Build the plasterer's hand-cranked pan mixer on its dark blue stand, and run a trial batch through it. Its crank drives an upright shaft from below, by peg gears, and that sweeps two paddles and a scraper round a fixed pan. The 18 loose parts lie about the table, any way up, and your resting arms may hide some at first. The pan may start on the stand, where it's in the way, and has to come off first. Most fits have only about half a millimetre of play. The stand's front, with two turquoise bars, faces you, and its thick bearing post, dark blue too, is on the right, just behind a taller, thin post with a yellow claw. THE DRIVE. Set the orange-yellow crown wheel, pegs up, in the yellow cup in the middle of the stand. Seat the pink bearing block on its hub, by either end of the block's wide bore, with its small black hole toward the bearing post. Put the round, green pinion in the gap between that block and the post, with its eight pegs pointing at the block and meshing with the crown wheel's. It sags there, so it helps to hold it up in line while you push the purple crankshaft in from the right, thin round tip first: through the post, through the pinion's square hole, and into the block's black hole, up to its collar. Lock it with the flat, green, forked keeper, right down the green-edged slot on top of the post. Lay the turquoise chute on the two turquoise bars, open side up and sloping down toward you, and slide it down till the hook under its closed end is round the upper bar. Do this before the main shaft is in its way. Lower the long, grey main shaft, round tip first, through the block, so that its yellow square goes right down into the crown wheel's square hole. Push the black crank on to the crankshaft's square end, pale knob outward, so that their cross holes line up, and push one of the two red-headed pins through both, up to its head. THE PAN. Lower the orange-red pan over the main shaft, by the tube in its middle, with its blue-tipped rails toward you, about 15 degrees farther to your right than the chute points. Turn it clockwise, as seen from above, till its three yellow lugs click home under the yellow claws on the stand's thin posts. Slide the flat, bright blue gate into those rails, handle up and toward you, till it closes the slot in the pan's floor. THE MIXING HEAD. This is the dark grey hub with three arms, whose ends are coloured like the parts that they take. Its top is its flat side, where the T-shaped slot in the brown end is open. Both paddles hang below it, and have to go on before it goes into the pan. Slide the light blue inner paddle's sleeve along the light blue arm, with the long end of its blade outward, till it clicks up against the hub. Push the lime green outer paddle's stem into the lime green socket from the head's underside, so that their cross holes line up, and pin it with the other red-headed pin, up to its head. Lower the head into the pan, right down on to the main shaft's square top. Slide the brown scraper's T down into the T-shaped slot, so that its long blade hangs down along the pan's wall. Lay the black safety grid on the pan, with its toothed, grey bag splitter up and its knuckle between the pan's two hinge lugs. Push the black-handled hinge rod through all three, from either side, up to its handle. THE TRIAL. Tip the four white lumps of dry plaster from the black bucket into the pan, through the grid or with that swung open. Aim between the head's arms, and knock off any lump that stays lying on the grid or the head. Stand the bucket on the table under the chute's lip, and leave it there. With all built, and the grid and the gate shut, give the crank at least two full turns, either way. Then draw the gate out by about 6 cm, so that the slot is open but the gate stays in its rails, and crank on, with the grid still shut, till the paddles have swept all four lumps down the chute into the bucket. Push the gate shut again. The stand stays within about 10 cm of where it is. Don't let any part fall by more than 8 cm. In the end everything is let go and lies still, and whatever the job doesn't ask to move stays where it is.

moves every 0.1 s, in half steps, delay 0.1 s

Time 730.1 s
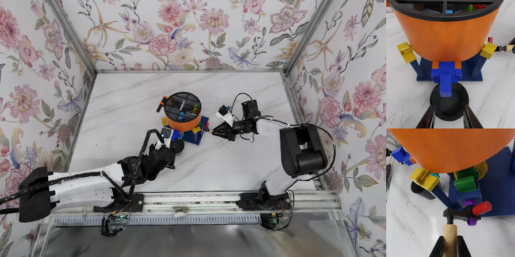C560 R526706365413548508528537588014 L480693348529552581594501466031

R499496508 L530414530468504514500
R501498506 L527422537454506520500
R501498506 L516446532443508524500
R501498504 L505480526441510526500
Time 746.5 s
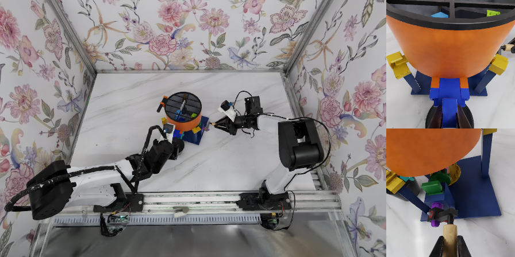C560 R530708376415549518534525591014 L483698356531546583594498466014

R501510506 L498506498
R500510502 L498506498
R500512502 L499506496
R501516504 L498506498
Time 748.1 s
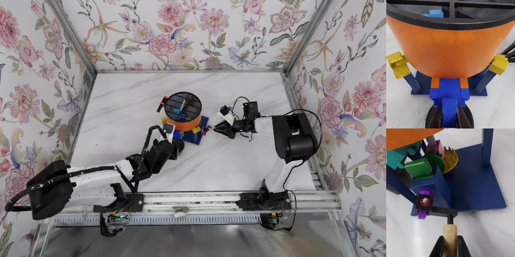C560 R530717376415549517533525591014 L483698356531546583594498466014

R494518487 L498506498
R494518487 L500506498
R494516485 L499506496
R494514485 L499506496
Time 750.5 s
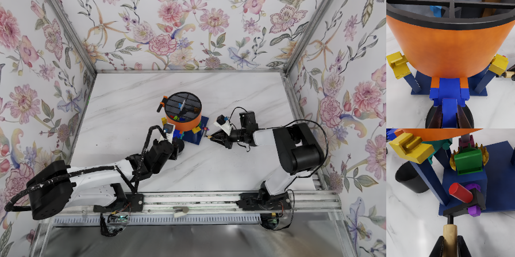C560 R525716363413547516531526591014 L483698356531546583594498466014

R499482492 L498506498
R499482494 L498506498
R501482496 L498506498
R502482500 L500506498
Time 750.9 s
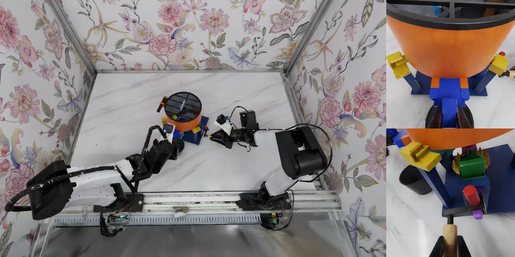C560 R525713362414547517532525591014 L483698356531546583594498466014

R504480501 L498506498
R504476503 L500506498
R503478504 L499506496
R503478506 L499506496
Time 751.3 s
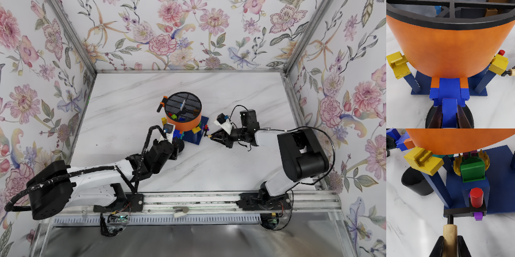C560 R525712362414548517532526591014 L483698356531546583594498466014

R505476509 L498506498
R506472511 L498506498
R504470512 L498506498
R504468516506502499490 L498506498
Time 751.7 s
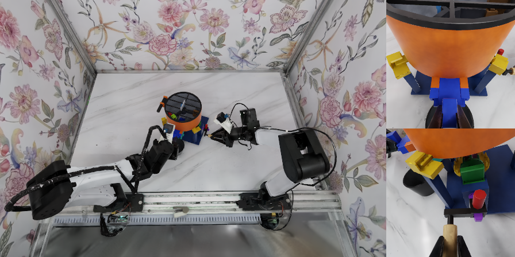C560 R525711362414549516532528590014 L483698356531546583594498466014

R507468519508502499490 L498506498
R507468523508502501490 L498506498
R509468523510502501490 L499506496
R510470527510504501490 L500506498
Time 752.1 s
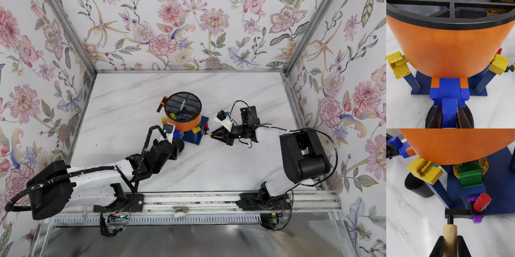C560 R525709363414550514532529590014 L483698356531546583594498466014

R512474529510504499490 L500506498
R512476533510504499490 L498506498
R512478533510504499490 L498506498
R512486533510504497490 L500506498
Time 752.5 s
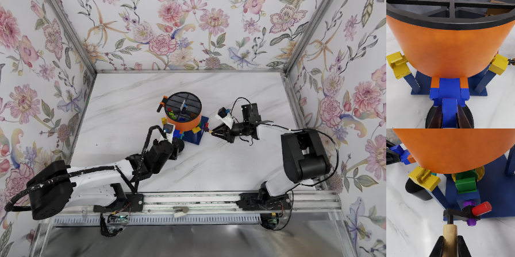C560 R526706365414548515532528590014 L483698356531546583594498466014

R512494529506504497490 L499506496
R512496529506502497490 L499506496
R512498529506504497490 L498506498
R512500531505504495490 L498506498
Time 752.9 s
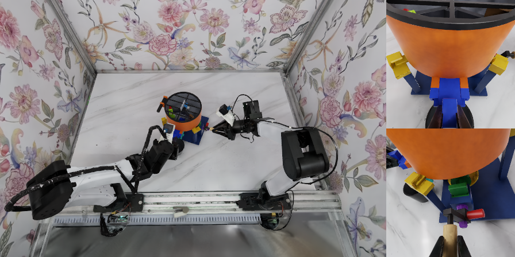C560 R527705368413548515531529591014 L483698356531546583594498466014

R513504535507504495490 L498506498
R515506538509504495490 L500506498
R515508538511506492490 L498506498
R500500500500500500490 L500506498
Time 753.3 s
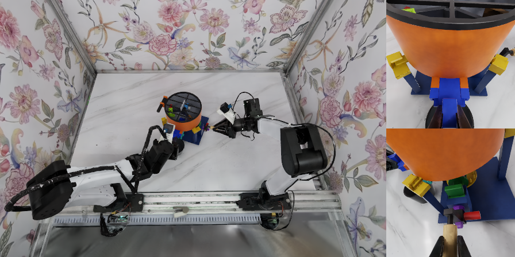C560 R527704370412546513530531590014 L483698356531546583594498466014

R500500500 L500506498
L500506498
L498506498
L500506498
L499506496
R501502506507504495490 L499506496
R501502510513506490490 L498506498
R506504515511506490490 L498506498
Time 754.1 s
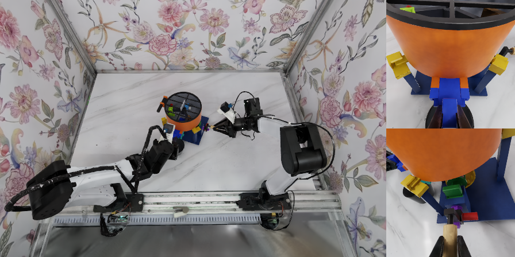C560 R528704370412546513530531590014 L483698356531546583594498466014

R509506519511506492490 L498506498
R511506521509506493490 L500506498
R511506523509506493490 L498506498
R509510525507504493490 L498506498
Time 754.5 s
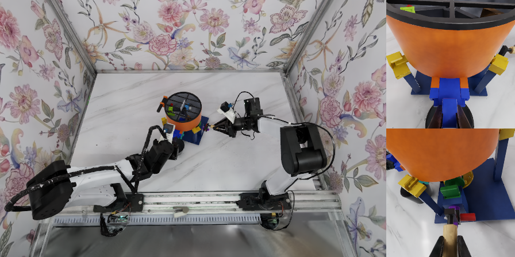C560 R528704371413547515531529591014 L483698356531546583594498466014

R510514529507504493490 L500506498
R512518531507504493490 L499506496
R509518525507504493490 L499506496
R509520521505504493490 L498506498
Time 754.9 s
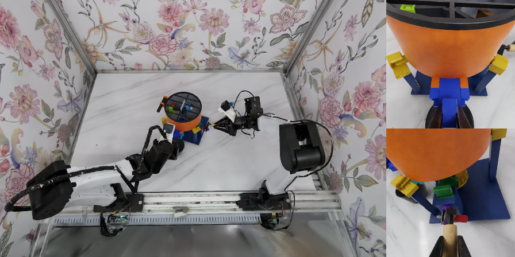C560 R529705374413547516532528591014 L483698356531546583594498466014

R509520519505504493490 L498506498
R509524519503504494490 L498506498
R508522517503502494490 L500506498
R506524515503502494490 L498506498
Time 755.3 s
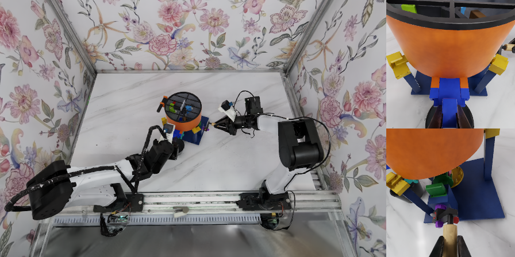C560 R529707376413547517532527591014 L483698356531546583594498466014

R506526511503502496490 L498506498
R505526509503502496490 L498506498
R505524507 L499506496
R504524503 L499506496
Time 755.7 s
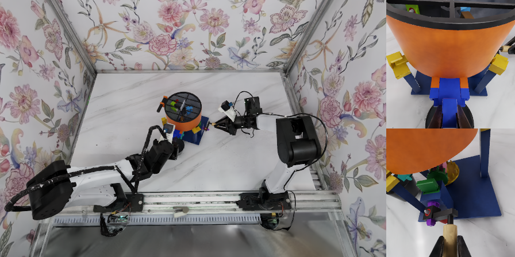C560 R530710377414547517533527591014 L483698356531546583594498466014

R502524502 L500506498
R500526500 L498506498
R500526498 L498506498
R499526496 L498506498
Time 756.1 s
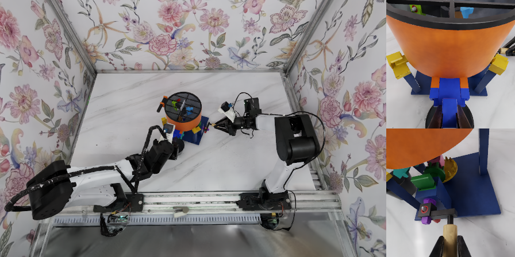C560 R530712377414548517533526591014 L483698356531546583594498466014

R499526496 L498506498
R499528492 L498506498
R499528492 L499506496
R497526490 L499506496
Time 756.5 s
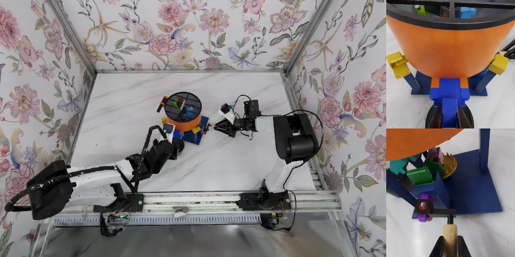C560 R530715377414547518533526591014 L483698356531546583594498466014

R494524489 L500506498
R494524487 L498506498
R494522489 L498506498
R494518487 L498506498
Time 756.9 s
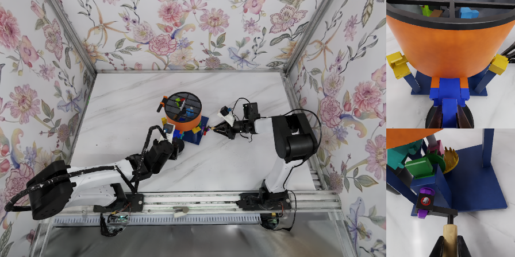C560 R530717375414548518533525591014 L483698356531546583594498466014

R494516485 L498506498
R494516483 L498506498
R494514485 L499506496
R494510487 L499506496
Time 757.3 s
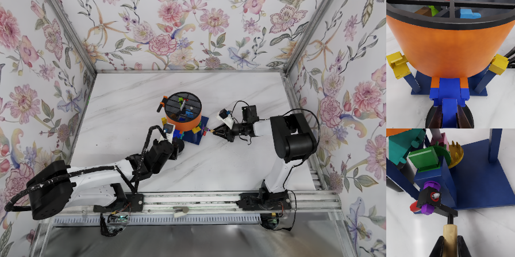C560 R529719373414548517532526591014 L483698356531546583594498466014

R494506489 L500506498
R494506487 L498506498
R496506486 L498506498
R496504484 L498506498
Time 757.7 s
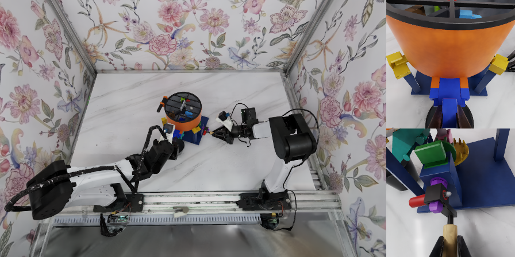C560 R528720371413547517532526591014 L483698356531546583594498466014

R496502482 L498506498
R495500480 L498506498
R496500484501504494490 L499506496
R496498486501504494490 L499506496
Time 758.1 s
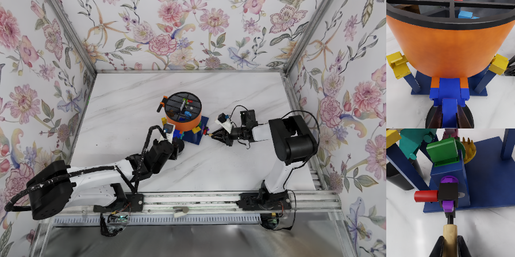C560 R527720368413547516531526591014 L483698356531546583594498466014

R496496486501504496490 L500506498
R496494482 L498506498
R496494482 L498506498
R496492484 L498506498
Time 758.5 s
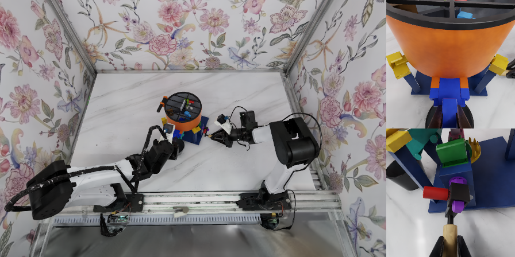C560 R526719366413547516531526591014 L483698356531546583594498466014

R496492486 L498506498
R496490486 L498506498
R496490486 L500506498
R498486486 L500506498
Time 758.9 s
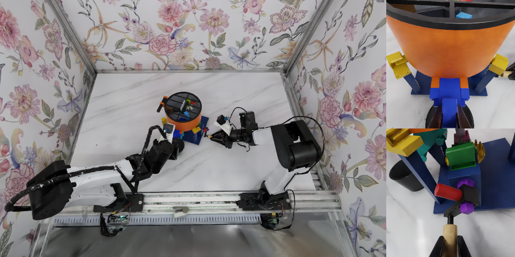C560 R525718364414547517532525591014 L483698356531546583594498466014

R498484488 L499506496
R498482488 L498506498
R499484490 L498506498
R499484492 L498506498
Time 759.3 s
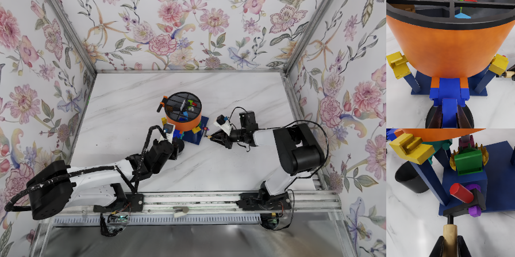C560 R525715363414548517532526591014 L483698356531546583594498466014

R499484494 L500506498
R499482494 L499506496
R499482496 L499506496
R502480500 L498506498
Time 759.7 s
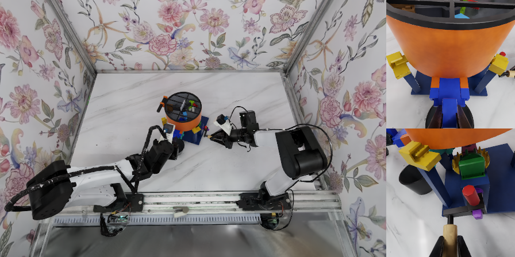C560 R525713362414548517532525591014 L483698356531546583594498466014

R502480502 L498506498
R503476504 L498506498
R503474506 L500506498
R505472509 L498506498
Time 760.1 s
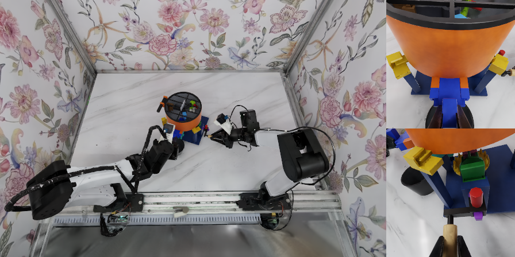C560 R525712362414549517533526591014 L483698356531546583594498466014

R506472511 L500506498
R504470514 L499506496
R504470514506502499490 L499506496
R504468518508502501490 L498506498
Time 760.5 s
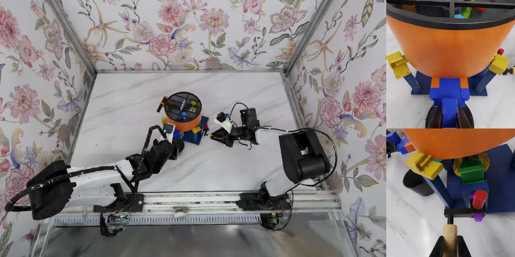C560 R525710362415550515533528590014 L483698356531546583594498466014

R507468521510502501490 L498506498
R509468525510502501490 L498506498
R509468525510502501490 L498506498
R510470529510502501490 L498506498
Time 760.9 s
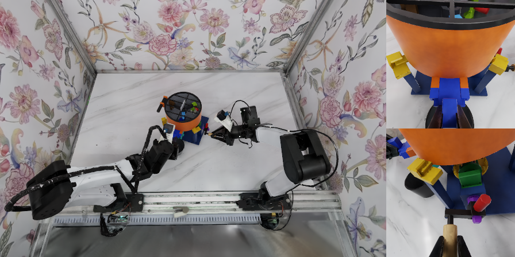C560 R525708363414550515532529590014 L483698356531546583594498466014

R510474531512502500490 L500506498
R510478531510504499490 L500506498
R510486529508504499490 L500506498
R510492527506502499490 L500506498
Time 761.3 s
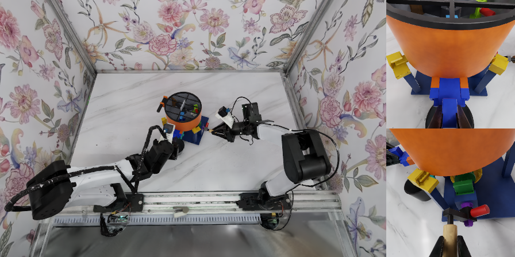C560 R526705366414549516532528591014 L483698356531546583594498466014

R509496521506502499490 L499506496
R508498517506502497490 L500506498
R506498513506502497490 L498506498
R506498513506502497490 L498506498
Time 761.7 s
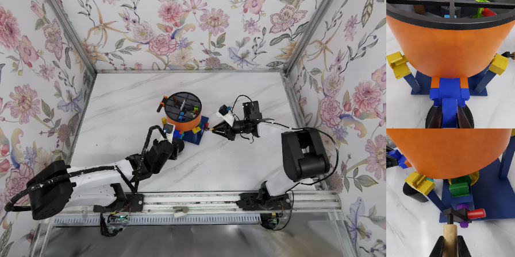C560 R526705367414548516532527591014 L483698356531546583594498466014

R506498513506504497490 L500506498
R506498513506504497490 L499506496
R506498511504504497490 L500506498
R506498511504504497490 L498506498
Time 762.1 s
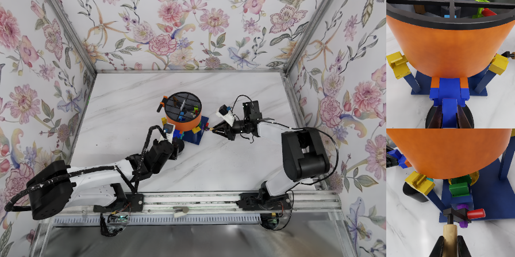C560 R527705368414548516532527591014 L483698356531546583594498466014

R503500510 L498506498
R503500506 L500506498
R501502504 L499506496
L500506498
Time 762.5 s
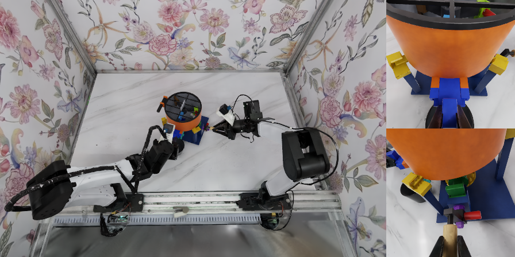C560 R527704369414548517533526591014 L483698356531546583594498466014

L498506498
L498506498
L500506498
L499506496
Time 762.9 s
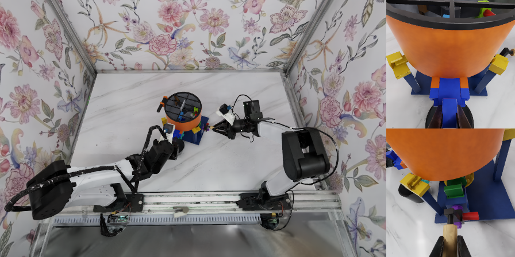C560 R527704369414548518533525591014 L483698356531546583594498466014

L498506498
L498506498
L497502494494500503500
L497496490490502503500
L497496490490500503500
L494496487492500503500
L496498484
L496496484
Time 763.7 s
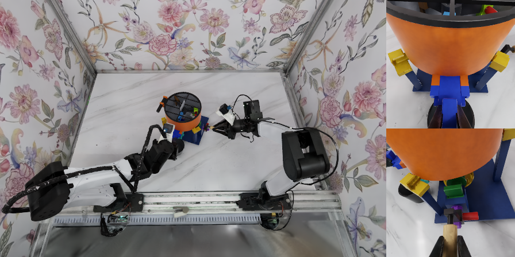C560 R527704369414548518533524591014 L482698355530549582594499466014

L494496483
L493496481
L496496482
L496496482
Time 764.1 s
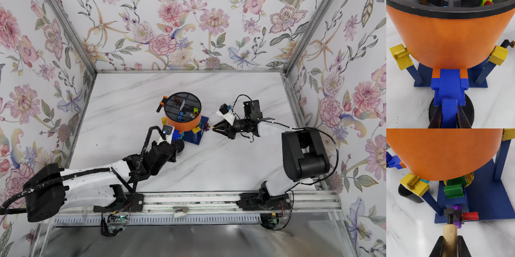C560 R527704369414548518533524591014 L481698353530550581594500466014

L496496482
L496494484
L494494483
L493494481
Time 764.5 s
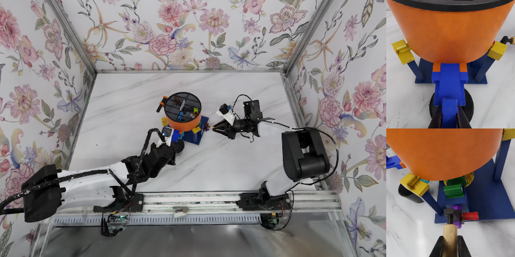C560 R527704369414548518533525591014 L480698351529551581594500466014

L496496482
L496494482
L496494482
L496494482
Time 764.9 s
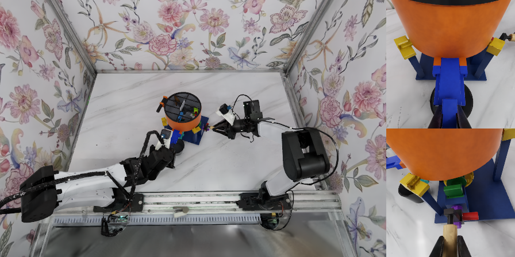C560 R527704369414548518533525591014 L479698349529551581594500466014

L494494483
L493494481
L496494482
L496494482
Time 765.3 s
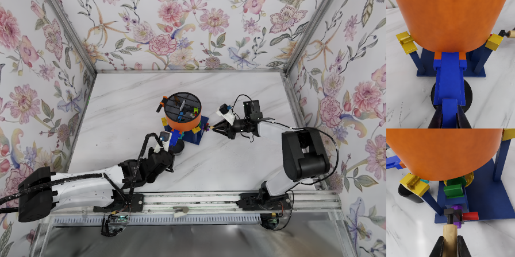C560 R527704369414548518533525591014 L478698346529551581594500466014

L496494482
L496494482
L495494480
L495494480
